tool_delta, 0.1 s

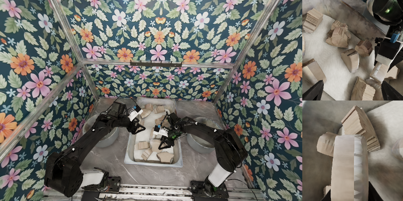R 70 746 316, -65 70 -31, 12 49 86, 37. L -59 644 404, 75 61 24, 49 -28 -83, 85. Camera 865, 1 72 69, 100 -1 0

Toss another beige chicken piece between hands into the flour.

R492497506504497501499 L496497495503500512501
